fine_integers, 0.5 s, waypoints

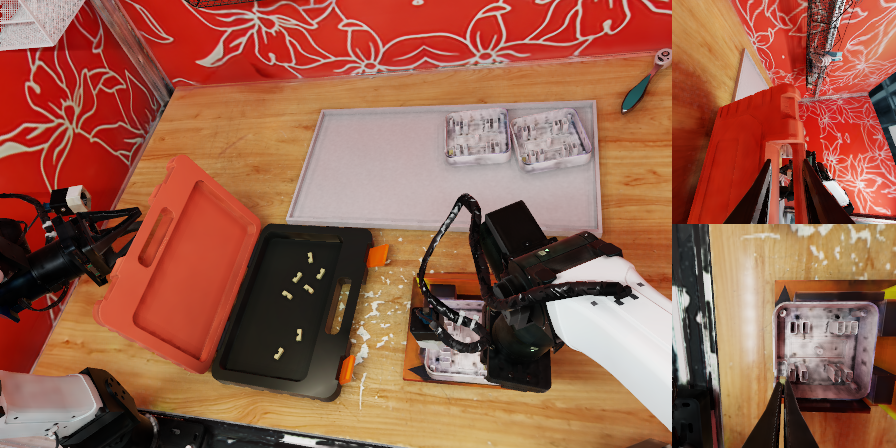R 145 -170 56, -2 31 -95, 100 1 -1, 5. L 250 309 195, 70 -70 -13, -1 -19 98, 32. Camera -92 -191 705, 53 32 -79, 19 -95 -26
14538,-16987,5632,-20334,-20522,-3126,484,25030,30941,19470,16632,5458,6849,3177

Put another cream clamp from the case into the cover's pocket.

14170,-16884,5960,-20189,-20340,-3421,0,25030,30954,19464,16620,5473,6842,3232
